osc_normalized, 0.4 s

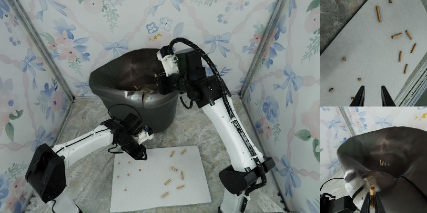R 395 -45 447, 66 62 -43, 60 -78 -19, 6. L 255 40 107, -6 -42 -91, -66 -66 35, 24. Camera -115 -73 876, 66 3 -75, 0 -100 -4

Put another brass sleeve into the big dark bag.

[0.338, 0.079, -0.084, -0.051, -0.162, -0.106, 1.00, 0.158, 0.016, -0.167, 0.273, -0.082, -0.076, 0.47]
